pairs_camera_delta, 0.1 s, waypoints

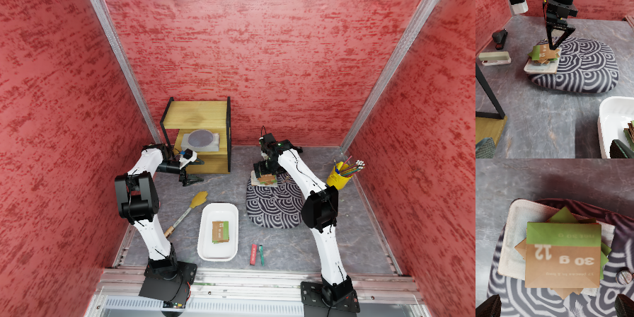R 142 72 922, -6 44 90, 98 -16 14, 86. L -162 56 847, 93 16 33, 9 76 -64, 87. Camera 883, -1 -65 -76

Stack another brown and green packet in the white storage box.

R: position x=+1 y=-2 z=+23 rotation rx=-1.1 ry=+0.5 rz=+0.2 grip=+1 | L: position x=+0 y=+0 z=+0 rotation rx=+0.0 ry=+0.2 rz=-0.1 grip=+1
